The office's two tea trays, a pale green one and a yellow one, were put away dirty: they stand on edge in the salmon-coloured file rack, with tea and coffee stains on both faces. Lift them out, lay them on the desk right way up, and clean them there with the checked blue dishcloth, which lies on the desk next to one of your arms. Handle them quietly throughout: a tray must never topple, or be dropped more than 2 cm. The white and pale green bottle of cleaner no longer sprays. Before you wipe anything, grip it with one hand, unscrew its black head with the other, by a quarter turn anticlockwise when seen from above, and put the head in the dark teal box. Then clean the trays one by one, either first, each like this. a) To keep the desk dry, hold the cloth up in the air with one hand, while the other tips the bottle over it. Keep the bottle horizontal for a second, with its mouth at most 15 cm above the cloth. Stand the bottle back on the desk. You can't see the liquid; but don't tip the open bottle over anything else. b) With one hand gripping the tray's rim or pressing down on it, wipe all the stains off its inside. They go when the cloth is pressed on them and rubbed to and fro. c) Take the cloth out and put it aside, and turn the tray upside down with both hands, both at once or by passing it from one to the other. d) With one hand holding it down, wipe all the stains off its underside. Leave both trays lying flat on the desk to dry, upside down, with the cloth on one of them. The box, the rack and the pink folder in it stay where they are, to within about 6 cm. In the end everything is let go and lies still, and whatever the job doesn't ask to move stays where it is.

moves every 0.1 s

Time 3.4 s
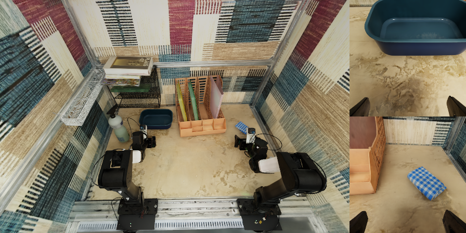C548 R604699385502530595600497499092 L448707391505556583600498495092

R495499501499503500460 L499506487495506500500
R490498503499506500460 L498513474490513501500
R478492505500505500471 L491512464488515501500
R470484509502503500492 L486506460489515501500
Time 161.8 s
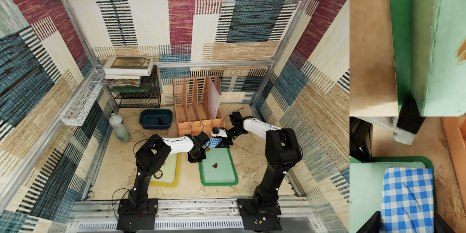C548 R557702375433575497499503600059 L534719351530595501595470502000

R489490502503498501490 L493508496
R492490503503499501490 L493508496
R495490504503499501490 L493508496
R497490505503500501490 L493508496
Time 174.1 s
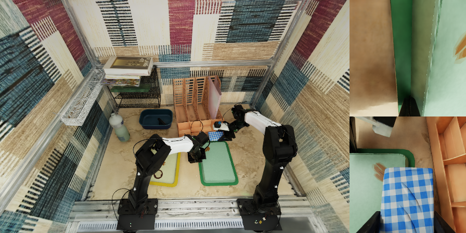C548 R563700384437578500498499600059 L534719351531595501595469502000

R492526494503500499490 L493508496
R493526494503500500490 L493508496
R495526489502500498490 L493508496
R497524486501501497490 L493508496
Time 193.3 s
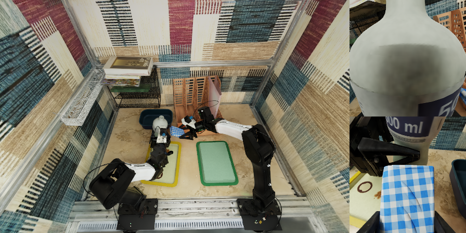C548 R501681380406529485484500599059 L473671379485499599595528515066

L510482493499501526490
L504478496500499527490
L501474497501499527490
L500470498501499526490
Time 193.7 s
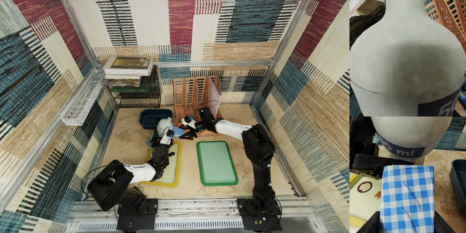C548 R501681380406529485484500599059 L475672378488502599583555509066

L499469498501499527490
L497470498501499527490
L497472498501499527490
L495474498501499528490
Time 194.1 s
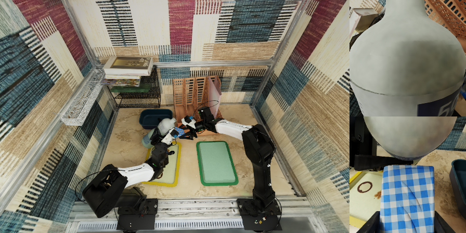C548 R501681380406529485484500599059 L475669378488503599565576505066

L494472498501500528490
L493468498501500527490
L491464498502499526490
L491463499502499526490
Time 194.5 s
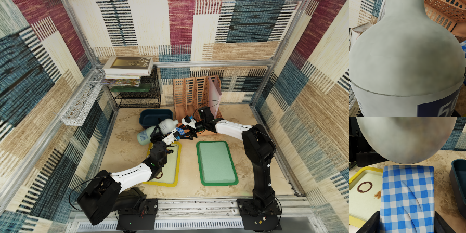C548 R501681380406529485484500599059 L475665377490504599541591500066

L490463498502499527490
L490463498502498527490
L490461497503498527490
L490459498503498527490
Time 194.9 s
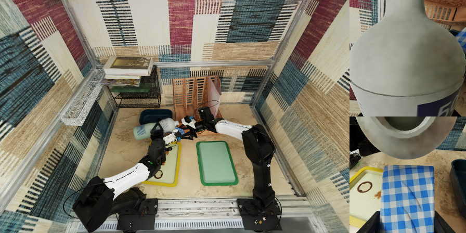C548 R501681380406529485484500599059 L474660377491505599514599497066

L489459497503498527490
L490464497503498518490
L492470497504498510490
L493476497505498504490
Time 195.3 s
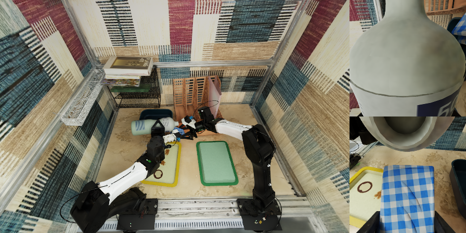C548 R501681380406529485484500599059 L473656377491505599495600494066

L493477497506498501490
L493475497507498498490
L492475497507498497490
L493476497507498497490
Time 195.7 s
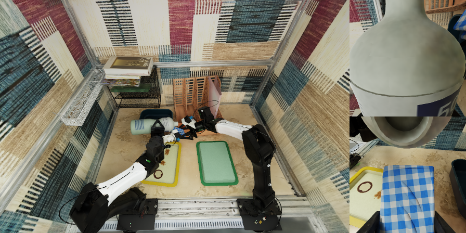C548 R501681380406529485484500599059 L472654377490504599492600495066

L495481498505498497490
L498489499503499498490
L499495500
hold
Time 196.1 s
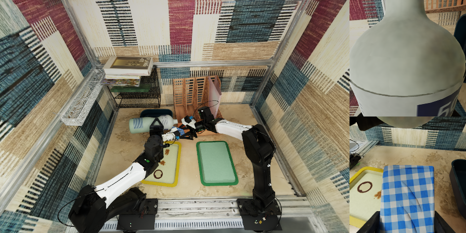C548 R501681380406529485484500599059 L471651377490501599493600498066

hold
hold
hold
hold
